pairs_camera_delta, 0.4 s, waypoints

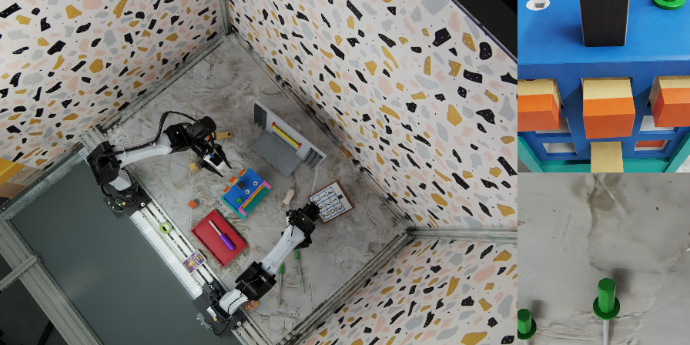R 144 286 1404, 7 55 83, 98 -18 4, 35. L -126 -8 1337, 66 68 33, -68 72 -12, 40. Camera 1508, 0 -16 -99

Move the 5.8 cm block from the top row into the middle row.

R: position x=+1 y=+0 z=+0 rotation rx=+0.0 ry=+0.2 rz=+0.3 grip=+1 | L: position x=-4 y=-3 z=-18 rotation rx=-0.3 ry=+0.0 rz=-0.3 grip=+1
